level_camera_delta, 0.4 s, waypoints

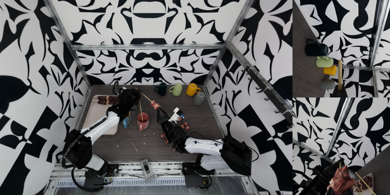R 87 628 408, -35 -19 92, 37 87 32, 17. L -37 629 552, 39 25 88, 19 -96 19, 3. Camera 909, 1 78 62, 100 -1 0

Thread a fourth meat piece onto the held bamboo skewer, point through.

R500500500500500500497 L514500492500504500497
